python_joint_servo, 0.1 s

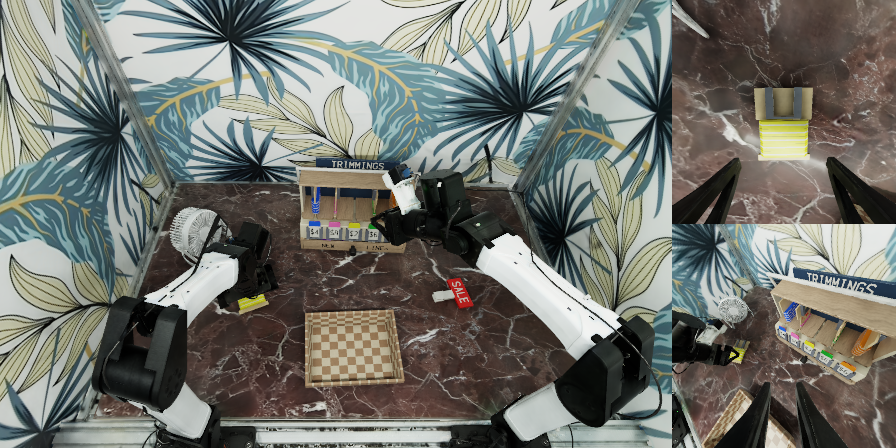R joints 28 89 82 -31 -14 7, 383 -56 268, 56 59 -58, 57 -79 -25, 24. L joints -14 92 59 -43 -10 -36, 320 252 62, 25 9 -96, 38 -92 1, 87. Camera -115 58 879, 62 -2 -78, -1 -100 2
right.servo_j([0.488, 1.546, 1.439, -0.534, -0.236, 0.117])
right.gripper.move(0.024)
left.servo_j([-0.253, 1.598, 1.037, -0.759, -0.179, -0.626])
left.gripper.move(0.087)

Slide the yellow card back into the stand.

right.servo_j([0.488, 1.495, 1.358, -0.487, -0.293, 0.165])
left.gripper.move(0.088)
